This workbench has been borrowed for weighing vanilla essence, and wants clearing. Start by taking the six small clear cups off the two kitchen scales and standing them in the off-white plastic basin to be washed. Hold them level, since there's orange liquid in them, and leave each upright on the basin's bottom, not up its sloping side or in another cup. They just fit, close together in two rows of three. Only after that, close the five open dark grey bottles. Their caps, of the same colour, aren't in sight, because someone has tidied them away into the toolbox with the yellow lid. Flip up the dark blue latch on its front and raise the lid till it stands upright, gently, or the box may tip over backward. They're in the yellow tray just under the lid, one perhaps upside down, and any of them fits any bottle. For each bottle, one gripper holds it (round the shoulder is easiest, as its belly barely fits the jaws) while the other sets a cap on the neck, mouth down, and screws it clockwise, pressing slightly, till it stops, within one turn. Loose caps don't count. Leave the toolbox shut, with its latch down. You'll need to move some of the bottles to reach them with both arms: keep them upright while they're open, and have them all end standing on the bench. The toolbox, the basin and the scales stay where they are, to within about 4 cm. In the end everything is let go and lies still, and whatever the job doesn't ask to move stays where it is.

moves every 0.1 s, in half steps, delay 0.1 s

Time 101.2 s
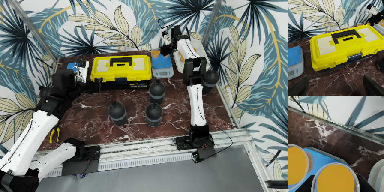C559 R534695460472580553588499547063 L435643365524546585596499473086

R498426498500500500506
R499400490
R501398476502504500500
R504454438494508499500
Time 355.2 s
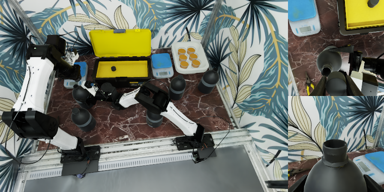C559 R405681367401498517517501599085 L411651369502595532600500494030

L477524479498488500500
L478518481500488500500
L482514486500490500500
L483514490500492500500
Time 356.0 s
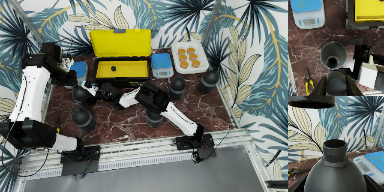C559 R405681367401498517517501599085 L406654362500595533600500500030

L490510497498494500500
L492510501
L494510503
L496512503
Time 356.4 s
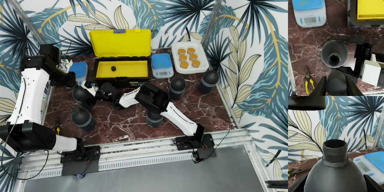C559 R405681367401498517517501599085 L406654362500594533600500501030

L494512503
L494510503
L496510503
L497508504
L497508504
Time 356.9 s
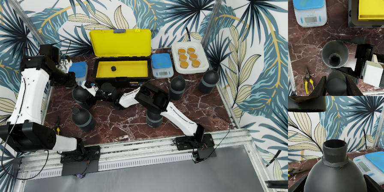C559 R405681367401498517517501599085 L405655362499594533600500503030

L498506502
L500506502
L500506502
hold
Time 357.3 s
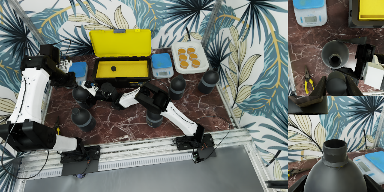C559 R405681367401498517517501599085 L405656362499595532600500503030

hold
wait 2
L500510518500494500500
L498520532500490500500
L499522536500488500500
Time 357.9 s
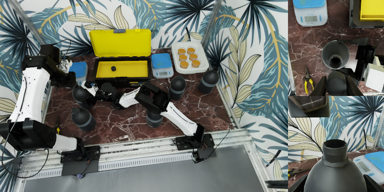C559 R405681367401498517517501599085 L404657364499595531600500506030

L498526528502490500500
L502522518502494500500
L502518512
L503514510
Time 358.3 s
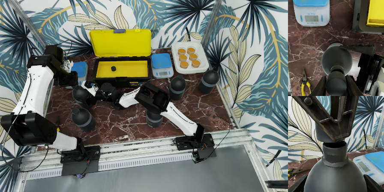C559 R405681367401498517517501599085 L404662367497595530599500510030

L503516508
L503518504
L501514504
L500510502502516500500
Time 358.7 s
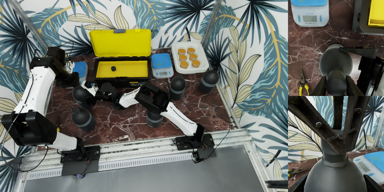C559 R405681367402498517517501599085 L404664367498595531599499510030

L500510502502530500500
L502510502502546500500
L502510502500554502500
L504510503500558502500
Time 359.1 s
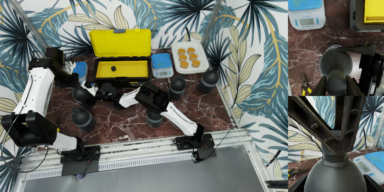C559 R405681367402498517517501599085 L404664367503595532600499495030

L504508503500560502500
L504508503500562502500
L504506503500562502500
L504506501500562502500
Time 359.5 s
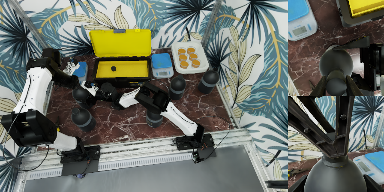C559 R405681367402498517517501599085 L405665367511595531595500468030

L504504501500562502500
L504504501500562502500
L502504500498562502500
L502504500500562502500
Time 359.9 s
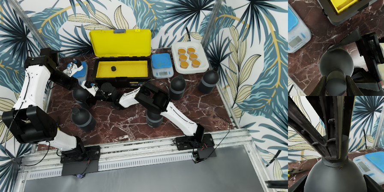C559 R405681367402498517517501599085 L406665367517595527585500447030

L502504500500564502500
L502504498500564502500
L502504498500564502500
L500504498500546500500
